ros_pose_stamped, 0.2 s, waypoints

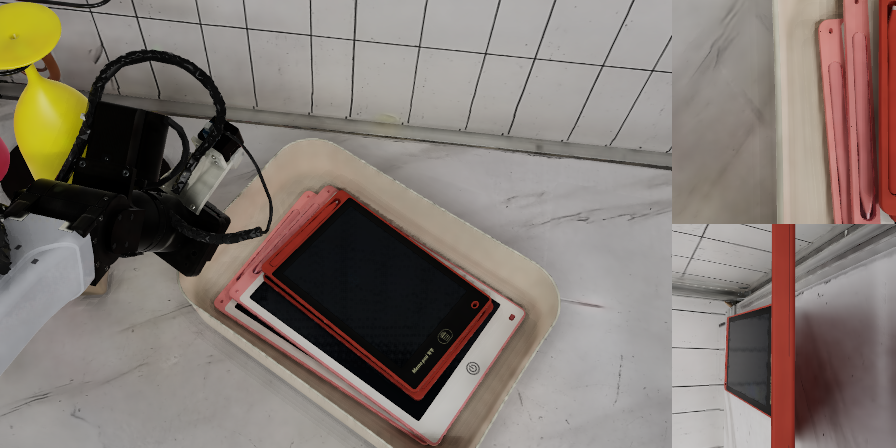R 317 -408 101, 75 -50 -45, -51 1 -86, 5. L 541 205 76, 49 -28 -82, -49 -87 1, 3. Camera 160 24 766, 50 6 -86, 13 -99 1
right_pose: {position: {x: 0.3168, y: -0.4081, z: 0.1007}, orientation: {x: -0.503, y: 0.685, z: -0.495, w: 0.181}}
right_gripper: {position: 0.0048}
left_pose: {position: {x: 0.5407, y: 0.2045, z: 0.0765}, orientation: {x: 0.924, y: -0.243, z: 0.286, w: 0.079}}
left_gripper: {position: 0.0030}

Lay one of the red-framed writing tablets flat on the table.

right_pose: {position: {x: 0.3111, y: -0.4079, z: 0.0965}, orientation: {x: -0.503, y: 0.683, z: -0.495, w: 0.187}}
right_gripper: {position: 0.0000}
left_pose: {position: {x: 0.5406, y: 0.2042, z: 0.0765}, orientation: {x: 0.924, y: -0.242, z: 0.286, w: 0.078}}
left_gripper: {position: 0.0000}
